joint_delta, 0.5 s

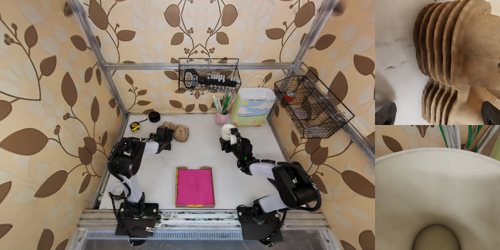R joints 19 84 27 39 1 0, 383 -176 134, 90 29 -31, 31 -95 0, 78. L joints -16 103 48 14 0 -90, 436 181 54, 72 -21 -66, 64 -17 75, 90. Camera -174 37 899, 65 3 -76, 4 -100 -1

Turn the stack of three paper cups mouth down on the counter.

R537486512477534628498 L496433476470504491501
